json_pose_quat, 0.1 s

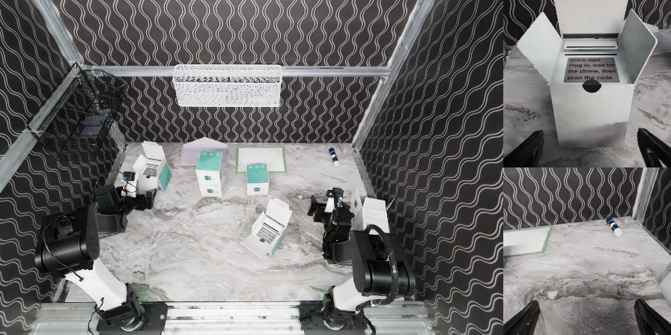R 368 -335 96, 96 -7 -28, -9 -99 -7, 92. L 428 369 76, 88 -17 -44, -18 -98 1, 92. Camera -123 -47 895, 63 -1 -78, -1 -100 1
{"right": {"position": [0.368, -0.335, 0.096], "rotation": [0.000, 0.798, -0.059, 0.599], "gripper": 0.092}, "left": {"position": [0.428, 0.369, 0.076], "rotation": [0.053, 0.845, -0.072, 0.527], "gripper": 0.092}}

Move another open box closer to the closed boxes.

{"right": {"rotation": [0.000, 0.798, -0.059, 0.600]}, "left": {"position": [0.437, 0.367, 0.073], "rotation": [0.056, 0.842, -0.085, 0.530]}}
